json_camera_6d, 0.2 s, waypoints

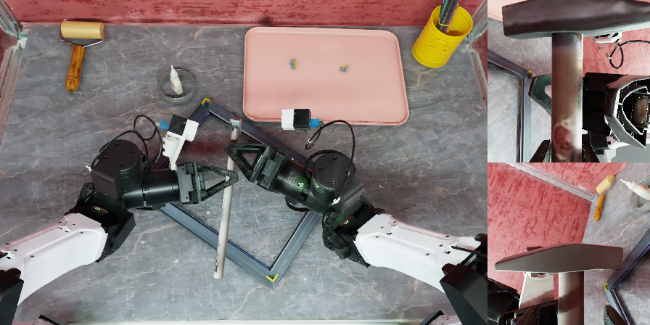R -11 -18 718, -85 -44 30, 27 13 95, 46. L -27 26 716, 96 -13 25, 24 -7 -97, 22. Camera 836, 1 -40 -92
{"right": {"position": [-0.011, -0.018, 0.718], "rotation": [0.460, -0.888, -0.012, 0.272, 0.128, 0.954], "gripper": 0.046}, "left": {"position": [-0.027, 0.026, 0.716], "rotation": [-0.142, -0.989, 0.036, 0.240, -0.070, -0.968], "gripper": 0.022}}

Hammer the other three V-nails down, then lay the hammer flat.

{"right": {"position": [-0.011, -0.018, 0.718], "rotation": [0.461, -0.887, -0.011, 0.270, 0.128, 0.954], "gripper": 0.042}, "left": {"position": [-0.027, 0.026, 0.716], "rotation": [-0.142, -0.989, 0.035, 0.239, -0.069, -0.968], "gripper": 0.000}}
